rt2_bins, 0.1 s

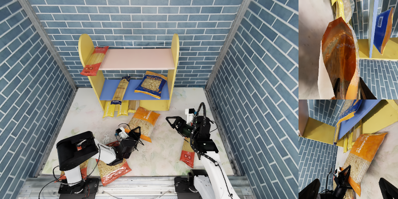R 269 -193 216, 67 67 -32, 10 -50 -86, 92. L 291 -2 88, 90 -34 -26, 21 -19 96, 30. Camera -123 -65 881, 64 -1 -77, -1 -100 0

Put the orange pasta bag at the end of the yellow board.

0 125 124 127 112 131 129 1 128 128 128 128 128 128 255
